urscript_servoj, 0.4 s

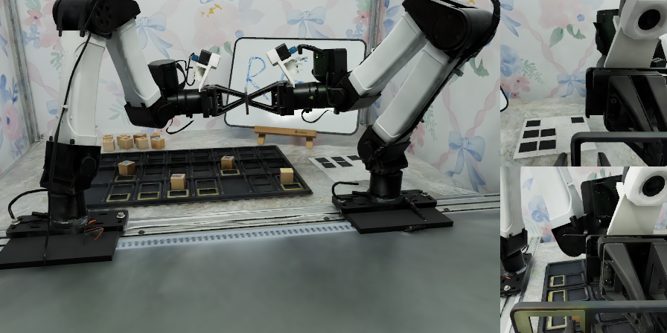R joints 27 59 14 40 -55 -3, 178 -60 204, 14 99 -6, 99 -14 -4, 11. L joints -35 106 39 75 62 -9, 234 -45 199, -14 -99 7, -99 14 4, 21. Camera -756 90 373, 93 -15 -32, -16 -99 0
servoj([0.4732, 1.0309, 0.2387, 0.6937, -0.9593, -0.0494]) # right
rq_move(225) # right
servoj([-0.6034, 1.8478, 0.6777, 1.3140, 1.0841, -0.1517]) # left
rq_move(197) # left

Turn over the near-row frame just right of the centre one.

rq_move(255) # right
servoj([-0.6187, 1.8381, 0.6895, 1.2779, 1.0559, -0.1429]) # left
rq_move(199) # left
